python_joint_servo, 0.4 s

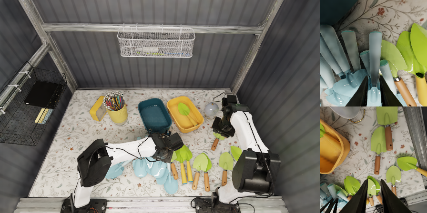R joints -8 91 77 -66 2 21, 314 -349 139, 17 -4 -99, -47 -88 -4, 30. L joints -61 118 88 -51 -11 -42, 230 -57 46, 25 -6 -97, -32 -95 -2, 26. Camera -106 -40 893, 62 -1 -79, -1 -100 0
right.servo_j([-0.133, 1.583, 1.340, -1.154, 0.034, 0.370])
right.gripper.move(0.030)
left.servo_j([-1.071, 2.051, 1.542, -0.883, -0.193, -0.741])
left.gripper.move(0.026)

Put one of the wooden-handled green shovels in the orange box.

right.servo_j([-0.152, 1.641, 1.228, -1.039, 0.058, 0.392])
left.servo_j([-1.063, 2.049, 1.522, -0.860, -0.178, -0.723])
